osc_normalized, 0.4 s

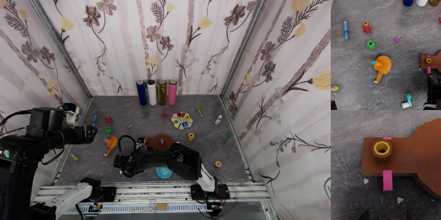R 208 66 60, 71 -8 -70, -11 -99 0, 37. L 175 279 367, 67 -6 -74, -4 -100 4, 101. Camera -141 -59 877, 64 -1 -77, -2 -100 0

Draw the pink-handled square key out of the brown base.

[0.100, -0.015, -0.109, -0.001, 0.003, 0.008, 0.27, 0.000, 0.000, 0.000, 0.000, 0.000, 0.000, -1.00]
